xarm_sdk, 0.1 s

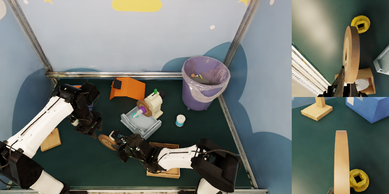R 211 90 119, 43 80 -42, 88 -47 -1, 12. L 225 160 208, -9 -23 -97, 92 -39 0, 38. Camera -133 -43 882, 64 -2 -76, 0 -100 2
right.set_servo_cartesian([210.5, 90.2, 119.1, -178.5, -65.1, 60.3])
right.set_gripper_position(108)
left.set_servo_cartesian([224.9, 159.9, 208.3, 179.8, 14.3, 67.3])
left.set_gripper_position(348)

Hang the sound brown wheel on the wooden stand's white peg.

right.set_servo_cartesian([206.0, 94.6, 127.4, -179.8, -68.2, 64.5])
right.set_gripper_position(0)
left.set_servo_cartesian([224.9, 159.9, 208.2, 179.7, 14.2, 67.2])
left.set_gripper_position(344)
